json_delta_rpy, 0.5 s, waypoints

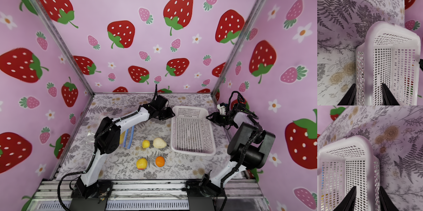R 388 -410 113, 53 44 -73, -11 -81 -57, 38. L 416 -149 113, 28 -65 -71, -9 -75 65, 38. Camera -51 -55 796, 64 0 -77, -1 -100 0

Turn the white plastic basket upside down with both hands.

{"right": {"position": {"x": -4.1, "y": 2.4, "z": -7.4}, "rotation": {"roll": 0.2, "pitch": 0.5, "yaw": 0.4}, "grip": 0.17}, "left": {"position": {"x": 5.1, "y": -4.2, "z": -11.7}, "rotation": {"roll": -0.1, "pitch": 0.1, "yaw": 0.9}, "grip": 0.17}}
